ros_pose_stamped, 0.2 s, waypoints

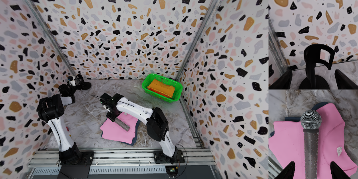R 250 71 128, 11 16 -98, 82 -58 0, 59. L 602 456 154, 99 -12 3, -12 -99 -8, 77. Camera -56 -59 798, 64 -2 -77, -1 -100 1
right_pose: {position: {x: 0.2496, y: 0.0713, z: 0.1283}, orientation: {x: -0.884, y: -0.458, z: -0.085, w: 0.045}}
right_gripper: {position: 0.0593}
left_pose: {position: {x: 0.6018, y: 0.4560, z: 0.1538}, orientation: {x: 0.693, y: -0.072, z: 0.717, w: 0.015}}
left_gripper: {position: 0.0767}

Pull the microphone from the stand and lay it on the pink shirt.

right_pose: {position: {x: 0.2387, y: 0.0574, z: 0.1784}, orientation: {x: -0.879, y: -0.455, z: -0.127, w: 0.070}}
right_gripper: {position: 0.0603}
left_pose: {position: {x: 0.5839, y: 0.4503, z: 0.1768}, orientation: {x: 0.673, y: -0.080, z: 0.735, w: 0.026}}
left_gripper: {position: 0.0776}
